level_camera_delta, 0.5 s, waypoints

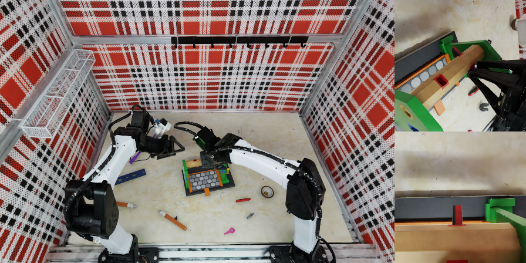R 59 750 458, -8 91 40, 98 0 19, 20. L -80 676 458, 76 62 19, 64 -75 -17, 53. Camera 886, 0 77 64, 100 0 0

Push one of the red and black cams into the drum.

R502464480500499499501 L500500500500500500501
